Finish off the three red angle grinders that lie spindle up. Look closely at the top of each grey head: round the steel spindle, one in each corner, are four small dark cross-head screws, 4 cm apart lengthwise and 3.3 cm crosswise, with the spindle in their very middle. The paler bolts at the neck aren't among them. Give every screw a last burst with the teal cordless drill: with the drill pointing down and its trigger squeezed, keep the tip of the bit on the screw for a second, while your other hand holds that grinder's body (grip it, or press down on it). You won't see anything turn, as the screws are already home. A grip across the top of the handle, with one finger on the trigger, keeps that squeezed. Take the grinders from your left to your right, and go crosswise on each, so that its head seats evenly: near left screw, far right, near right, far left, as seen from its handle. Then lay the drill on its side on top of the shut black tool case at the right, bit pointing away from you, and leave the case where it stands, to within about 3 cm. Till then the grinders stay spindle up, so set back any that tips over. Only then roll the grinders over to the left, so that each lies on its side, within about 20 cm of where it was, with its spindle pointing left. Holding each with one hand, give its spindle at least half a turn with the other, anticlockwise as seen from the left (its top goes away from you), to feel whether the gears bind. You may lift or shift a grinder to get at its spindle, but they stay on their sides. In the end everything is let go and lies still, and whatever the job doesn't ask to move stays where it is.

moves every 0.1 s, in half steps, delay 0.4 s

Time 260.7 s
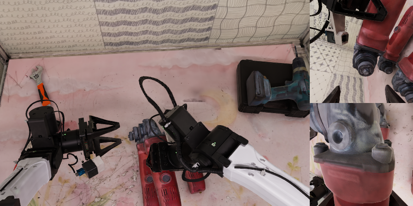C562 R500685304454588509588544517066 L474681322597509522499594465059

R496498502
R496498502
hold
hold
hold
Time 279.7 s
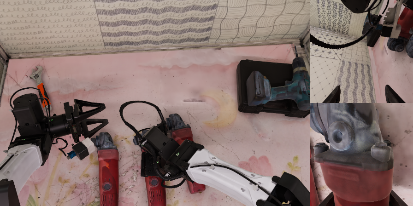C562 R497718309470594515595530505067 L464678335594509533501596472059

R443370547530500540490
R441346549532500542490
R448362543530500538490
R454380538526500533490
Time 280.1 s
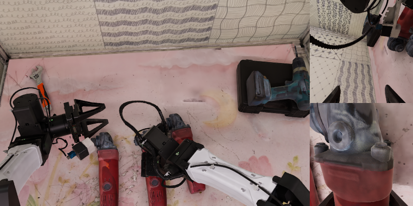C562 R497717308470594514596529505066 L464678335594509533501596472059

R471390527519498525490
R485394517513494519490
R501394510505488514490
R512392507503484514490
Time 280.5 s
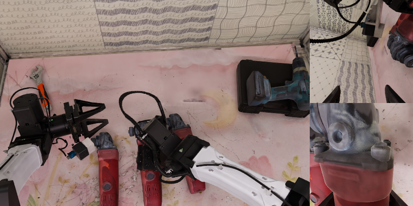C562 R493705312462590521593537507066 L464678335594509533501596473059

R524404503501480514490
R532420500499478514490
R532448496499478514490 L508502496498502500500
R528470493499478512490 L514506493498504500500
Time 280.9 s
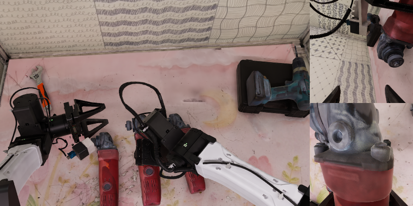C562 R493696312460590519592539508066 L464678335594509533501596473059

R508478492501482512490 L527512487496508500500
R494482492503484514490 L533514486494510498500
R485484489503486514490 L525512489496508498500
R483484489503488516490 L520512491494506498500
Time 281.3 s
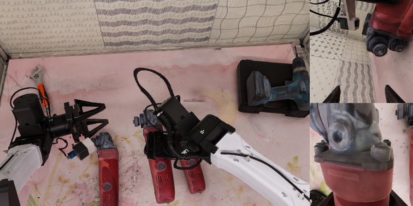C562 R500689313459590513591540510066 L465678335594509532501596472059

R483484489503488516490 L516512493494506500500
R482484491503490514490 L518512493494506500500
R482484493503492514490 L518514493494506500500
R484484501505494512490 L512510497
